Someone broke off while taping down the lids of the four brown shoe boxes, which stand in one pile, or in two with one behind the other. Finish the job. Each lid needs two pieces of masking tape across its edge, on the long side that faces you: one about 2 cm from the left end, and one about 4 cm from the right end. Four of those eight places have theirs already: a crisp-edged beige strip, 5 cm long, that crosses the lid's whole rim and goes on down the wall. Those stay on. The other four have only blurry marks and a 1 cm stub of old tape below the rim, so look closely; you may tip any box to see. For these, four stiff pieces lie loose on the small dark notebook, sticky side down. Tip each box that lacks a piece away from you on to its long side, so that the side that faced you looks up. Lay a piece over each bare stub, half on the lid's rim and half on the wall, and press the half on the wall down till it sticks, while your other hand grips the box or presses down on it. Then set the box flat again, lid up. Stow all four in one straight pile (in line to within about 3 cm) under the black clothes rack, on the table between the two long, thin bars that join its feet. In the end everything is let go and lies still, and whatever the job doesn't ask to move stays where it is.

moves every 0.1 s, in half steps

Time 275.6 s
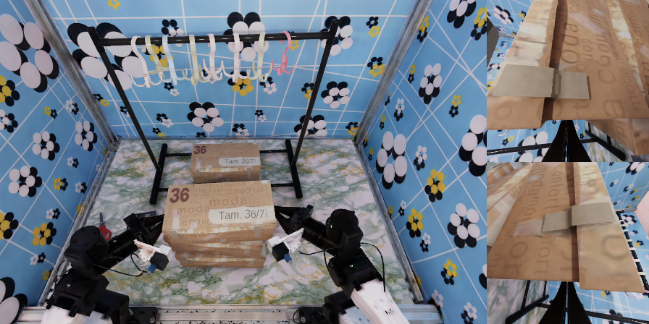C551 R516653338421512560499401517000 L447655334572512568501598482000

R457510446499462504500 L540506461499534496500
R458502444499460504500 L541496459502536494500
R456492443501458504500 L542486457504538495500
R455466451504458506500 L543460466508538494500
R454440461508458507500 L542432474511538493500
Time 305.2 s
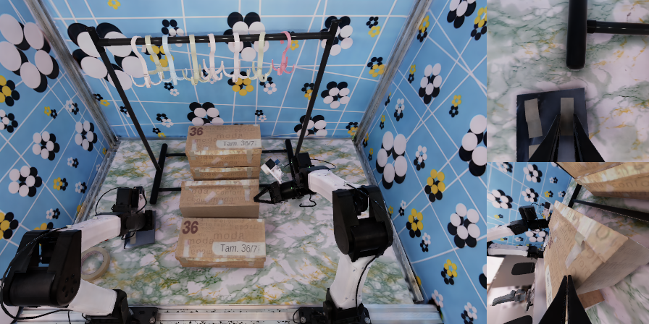C551 R506686364408539496533582546000 L407715361496588548600500508017

R508526503505502485500
R508526503503502484500
R508526503503502484500 L500500500498500499506
R508526503505504485500
R508526503505502485500
R508526503503502484500
R508526503503502484500
R508526503503502484500
R508526503505504485500
R508526503505502485500
R508526503503502484500 L502480488492500497500
R508526503503502484500 L506460477484498497500
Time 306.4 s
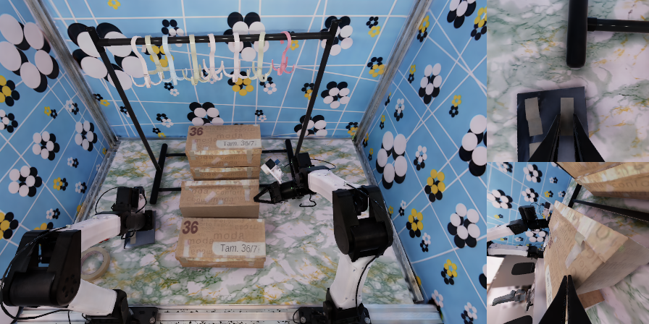C551 R506686364408539496533582546000 L407714360496589545600500508017

R508526503503502484500 L520420490485498493500
R508526503505502485500 L535388508490496491500
R508526503505502485500 L554378526495496490500
R508526503503502484500 L568386531493496489500
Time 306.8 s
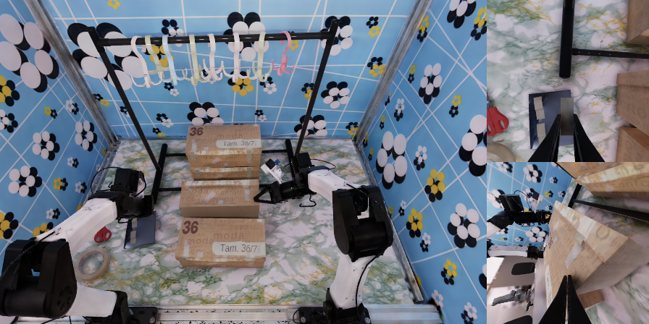C551 R506686364408539496533582546000 L411699364498590544600498509017

R508526503503502484500 L578404530490496491500
R508526503505502485500 L582420532490494492500
R508526503505502485500 L578446524489492494500
R508526503503502484500 L570458519491492497500
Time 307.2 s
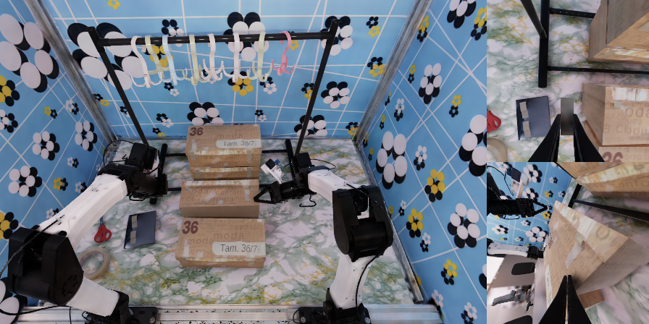C551 R506686364408539496533582546000 L428681373505590543599492507017

R508526503503502484500 L561466518492490499500
R508526503505502485500 L538478513496492501500
R508526503505502485500 L544480514497492501500
R508526503505502485500 L552478515499492502500
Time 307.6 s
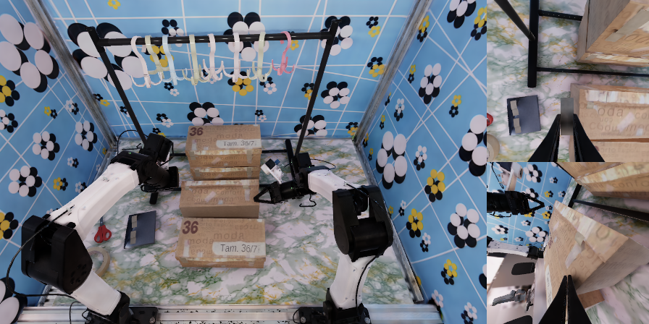C551 R506686364408539496533582546000 L437677375505591540599491508017

R508526503503502484500 L567472526502494501500
R508526503503502484500 L553478520
R508526503503502484500 L550484514502494501500
R508526503505502485500 L557486513500494500500
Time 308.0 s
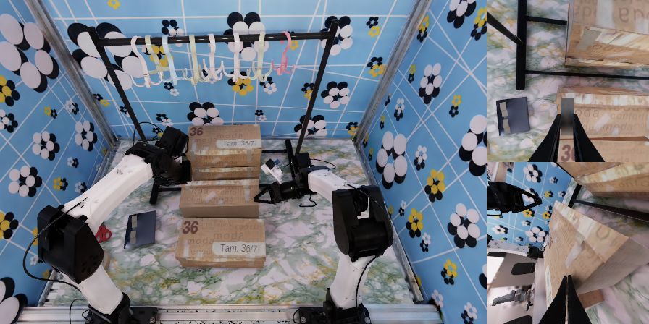C551 R506686364408539496533582546000 L447673378506591540599490508017

R508526503505502485500 L573484522502494501500
R508526503505502485500 L558488515
R508526503503502484500 L556494510502494501500
R508526503503502484500 L559496507501494503500
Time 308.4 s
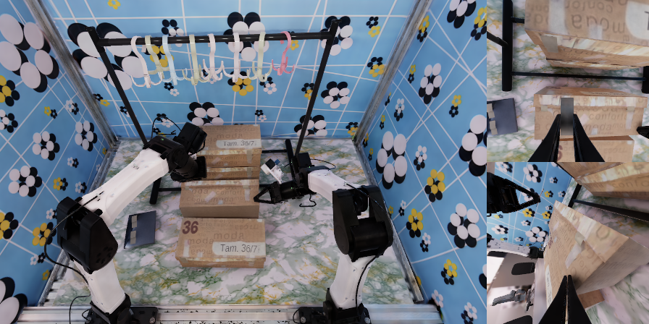C551 R506686364408539496533582546000 L458672380507591540599489507017

R508526503503502484500 L574494512504494501500
R508526503505502485500 L559498507504496501500
R508526503505502485500 L556504502504494501500
R508526503503502484500 L561504501504494501500
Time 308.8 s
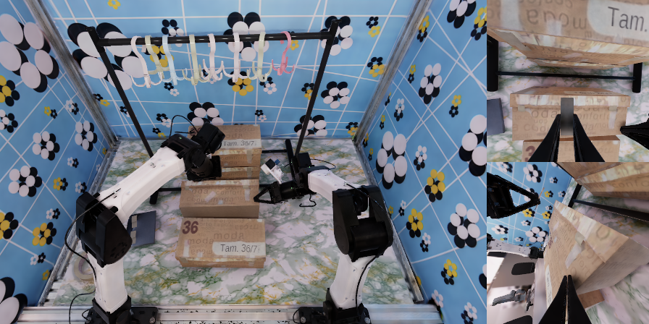C551 R506686364408539496533582546000 L470671380508591541599489507017

R508526503503502484500 L576504506506494502500
R508526503503502484500 L560506503506496502500
R508526503505502485500 L558512498505496504500
R508526503503504484500 L558514496505496504500
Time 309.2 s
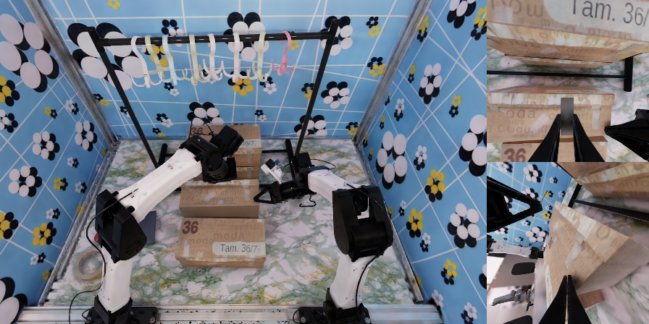C551 R506686364408539496533582546000 L481672380508590542599488506017

R508526503505502485500 L569514502508496503500
R508526503505502485500 L557514500508498503500
R508526503503502484500 L546520496505498504500
R508526503503502484500 L532522500504498506500
